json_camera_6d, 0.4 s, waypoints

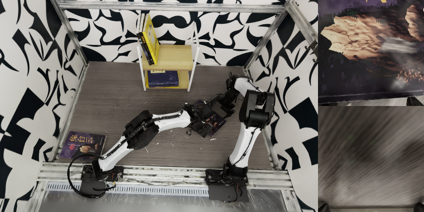R 356 36 1016, -23 65 73, 66 65 -37, 90. L 232 130 949, 39 36 84, 70 48 -53, 76. Camera 904, 2 -50 -86
{"right": {"position": [0.356, 0.036, 1.016], "rotation": [0.713, -0.397, 0.578, 0.662, 0.653, -0.369], "gripper": 0.090}, "left": {"position": [0.232, 0.130, 0.949], "rotation": [0.599, -0.798, 0.067, 0.698, 0.480, -0.531], "gripper": 0.076}}

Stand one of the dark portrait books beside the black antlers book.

{"right": {"position": [0.341, 0.058, 1.011], "rotation": [0.703, -0.316, 0.637, 0.658, 0.629, -0.414], "gripper": 0.090}, "left": {"position": [0.242, 0.085, 0.930], "rotation": [0.486, -0.874, 0.010, 0.555, 0.300, -0.776], "gripper": 0.088}}
